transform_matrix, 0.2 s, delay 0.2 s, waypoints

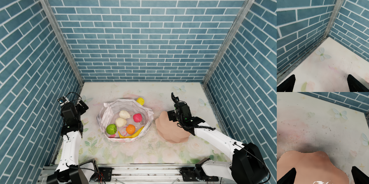R 345 -211 140, 77 -8 -63, 11 -96 26, 94. L 333 441 215, 83 40 -39, 52 -81 28, 94. Camera -125 53 886, 65 0 -76, 0 -100 0
right matrix: 0.626 0.109 0.772 0.345 0.272 -0.959 -0.084 -0.211 0.731 0.262 -0.630 0.140; gripper: 0.094
left matrix: 0.208 0.517 0.830 0.333 0.433 -0.810 0.396 0.441 0.877 0.277 -0.392 0.215; gripper: 0.094

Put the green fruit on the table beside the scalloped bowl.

right matrix: 0.597 0.631 0.495 0.312 0.693 -0.717 0.078 -0.098 0.404 0.297 -0.865 0.167
left matrix: 0.198 0.488 0.850 0.337 0.407 -0.830 0.382 0.440 0.892 0.270 -0.363 0.222
